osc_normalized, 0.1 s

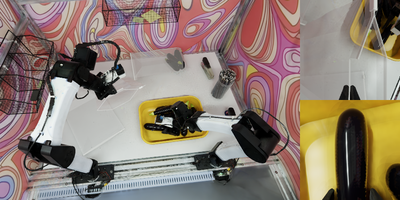R 190 -73 21, 13 60 -79, 97 -23 -1, 45. L 288 147 281, 19 -45 -87, -91 -41 1, 1. Camera -114 14 865, 50 -3 -86, -10 -99 -3

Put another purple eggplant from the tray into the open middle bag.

[-0.002, 0.001, 0.000, 0.000, 0.000, 0.000, 0.73, 0.000, 0.000, 0.000, 0.000, 0.000, 0.000, 1.00]
